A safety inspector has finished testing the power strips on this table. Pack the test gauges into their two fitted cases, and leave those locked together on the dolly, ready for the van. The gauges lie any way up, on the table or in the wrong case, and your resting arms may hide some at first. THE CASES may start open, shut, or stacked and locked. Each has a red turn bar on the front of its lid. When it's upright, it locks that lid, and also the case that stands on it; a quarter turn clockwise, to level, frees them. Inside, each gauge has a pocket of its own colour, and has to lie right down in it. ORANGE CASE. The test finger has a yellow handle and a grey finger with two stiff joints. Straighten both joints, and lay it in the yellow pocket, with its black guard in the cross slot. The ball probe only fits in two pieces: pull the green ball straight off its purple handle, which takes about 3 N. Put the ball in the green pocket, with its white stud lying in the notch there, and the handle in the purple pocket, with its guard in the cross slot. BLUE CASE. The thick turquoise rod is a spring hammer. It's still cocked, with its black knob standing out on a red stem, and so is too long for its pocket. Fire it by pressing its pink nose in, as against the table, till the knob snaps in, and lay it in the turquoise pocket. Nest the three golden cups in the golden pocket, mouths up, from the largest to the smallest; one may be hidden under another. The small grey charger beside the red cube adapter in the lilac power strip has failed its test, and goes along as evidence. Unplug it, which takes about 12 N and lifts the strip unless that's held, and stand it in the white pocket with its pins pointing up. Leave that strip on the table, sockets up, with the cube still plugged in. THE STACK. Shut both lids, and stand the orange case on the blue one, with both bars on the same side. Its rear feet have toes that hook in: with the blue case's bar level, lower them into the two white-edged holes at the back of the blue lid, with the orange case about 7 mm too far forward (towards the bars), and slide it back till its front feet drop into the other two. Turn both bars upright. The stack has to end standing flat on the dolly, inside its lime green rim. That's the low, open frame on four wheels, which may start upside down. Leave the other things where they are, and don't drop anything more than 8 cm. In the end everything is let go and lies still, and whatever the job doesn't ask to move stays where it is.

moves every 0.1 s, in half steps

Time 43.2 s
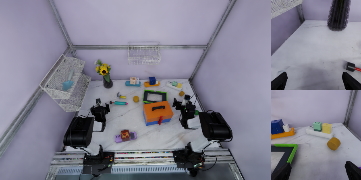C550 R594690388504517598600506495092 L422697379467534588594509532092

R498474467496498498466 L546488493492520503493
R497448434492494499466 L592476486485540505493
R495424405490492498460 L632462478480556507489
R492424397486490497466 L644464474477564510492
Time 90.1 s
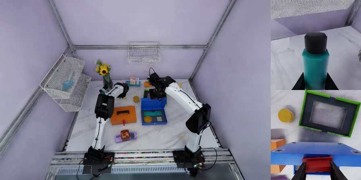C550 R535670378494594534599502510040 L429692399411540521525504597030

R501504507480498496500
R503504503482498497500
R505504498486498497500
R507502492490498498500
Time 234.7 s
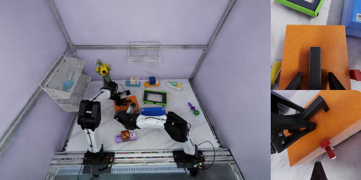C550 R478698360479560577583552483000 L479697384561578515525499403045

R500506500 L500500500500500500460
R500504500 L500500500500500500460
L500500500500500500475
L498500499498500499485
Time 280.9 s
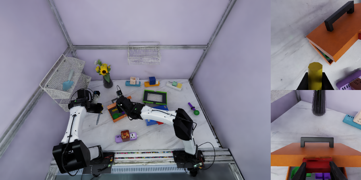C550 R469673371455553572584499554040 L435676357525586544596482480020

R503490510478500491500
R504492506480500492500
R504492506481500492500
R501492509481500492500
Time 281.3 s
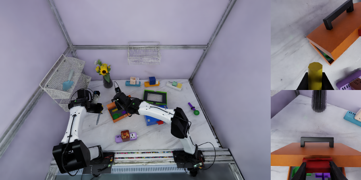C550 R468671373458561567585500553040 L435676357525586544596482480020

R500492511481498492500
R500492511481498492500
R501494507483500493500
R505496504486500497500
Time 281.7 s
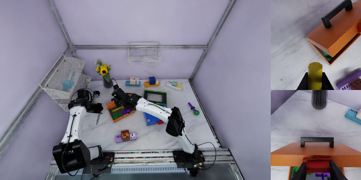C550 R467670375460566563584500554040 L435676357525586544596482480020

R507498499490500498500
R508498497492500499500
R508498497494500500500
R507498499494500500500
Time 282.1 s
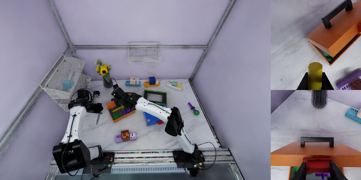C550 R467670375460567562584500554040 L435676357525586544596482480020

R507498499
R507498499
R504500500
hold
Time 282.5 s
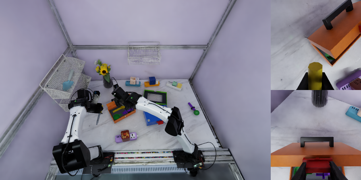C550 R467670375460569561584501554040 L435676357525586544596482480020

hold
R502500501500500500518
R502500501500500500518
R501498503507500505513
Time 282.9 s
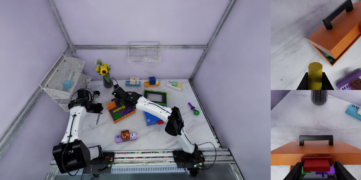C550 R468671375461570560584501554057 L435676357525586544596482480020

R497492503513500510500
R495484502527500518500
R495474502538500524500
R494470504550502527500
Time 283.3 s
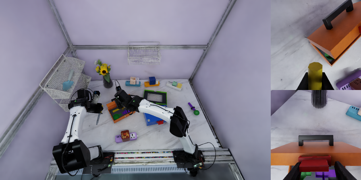C550 R470674374456563564584503554057 L435676357525586544596482480020

R492466510556504527500
R487456512558504532500
R483434515562504538500
R482408512565504546500
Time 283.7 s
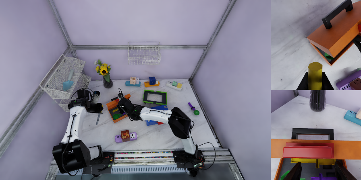C550 R471683374454549574584497554057 L435676357525586544596482480020

R481388510570504552500
R483386506570504552500
R488392504568504551500
R490408503567504549500
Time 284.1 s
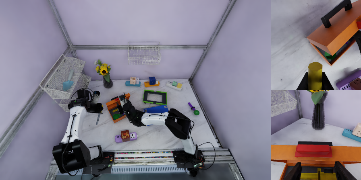C550 R469677376447519582584498554057 L435676357525586544596482480020

R493430501564504545500
R499450497547504534500
R503454493533504524500
R506448490523504518500
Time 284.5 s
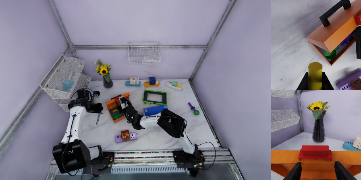C550 R467674377446498584584499554057 L435676357525586544596482480020

R506452490517504516500
R505470489511504509500
R505478489510504506500
R504484491507502505500
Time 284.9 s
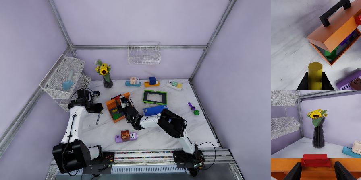C550 R467670376447491584585500553057 L435676357525586544596482480020

R503492493
R503496497
hold
hold
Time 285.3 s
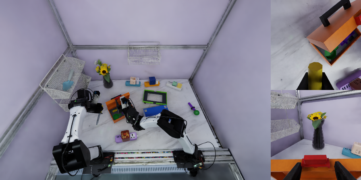C550 R468669376448489585585500553057 L435676357525586544596482480020

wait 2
R491498505
R486496514
R479494520500502500500
R475492524
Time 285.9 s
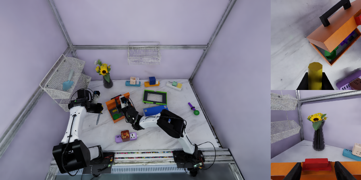C550 R467668376448488584585501553057 L435676357525586544596482480020

R481500520
R490508515
R495510511
R495510511
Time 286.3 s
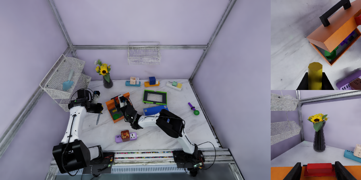C550 R465668377448488585585500553057 L435676357525586544596482480020

R496508509
R498504506
R498500504498500499476
R501498503500500500476
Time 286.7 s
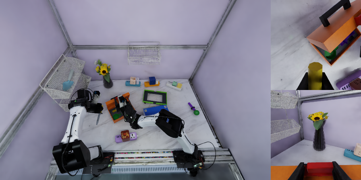C550 R464669378448490585585500552044 L435676357525586544596482480020

R499496502500500500486
R498496499500498500494
R498496499500498500494
R498496499500498500494
R497496503498498499504
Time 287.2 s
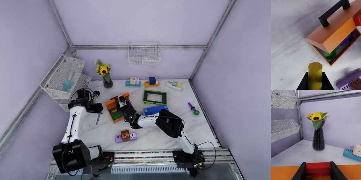C550 R464669378449490585586500552040 L435676357525586544596482480020

R495496507494500498500
R487494521482500491500
R480492533474498485500
R476494542465498479500
